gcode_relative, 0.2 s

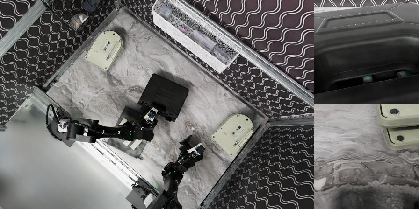R 384 -323 36, 87 -7 -49, -13 -99 -10, 93. L 386 -29 49, 94 10 -32, 9 -99 -5, 0. Camera 309 -103 1096, 10 8 -99, 64 -77 0

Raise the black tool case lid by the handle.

T2 G91 G1 X10.6 Y2.8 Z6.1 A0.7 B0.6 C-0.8 S0.0
